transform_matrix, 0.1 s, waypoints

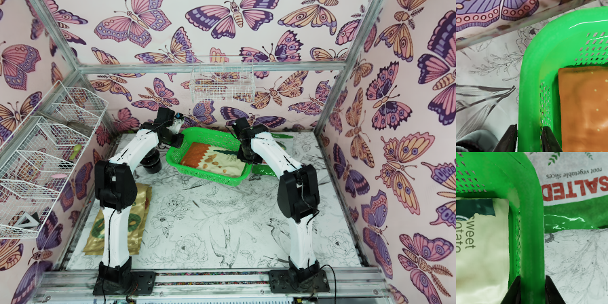R 433 -165 148, 30 -14 -94, -30 -95 4, 22. L 559 174 142, 54 -11 -83, -34 -94 -9, 22. Camera -124 -62 888, 63 0 -77, -1 -100 -1
right matrix: 0.903 -0.303 0.303 0.433 -0.273 -0.952 -0.140 -0.165 0.331 0.044 -0.943 0.148; gripper: 0.022
left matrix: 0.768 -0.338 0.544 0.559 -0.331 -0.937 -0.113 0.174 0.548 -0.093 -0.831 0.142; gripper: 0.022

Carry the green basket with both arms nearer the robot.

right matrix: 0.930 -0.208 0.304 0.360 -0.197 -0.978 -0.065 -0.173 0.311 0.001 -0.951 0.155; gripper: 0.016
left matrix: 0.780 -0.269 0.565 0.449 -0.276 -0.958 -0.075 0.177 0.561 -0.098 -0.822 0.157; gripper: 0.017
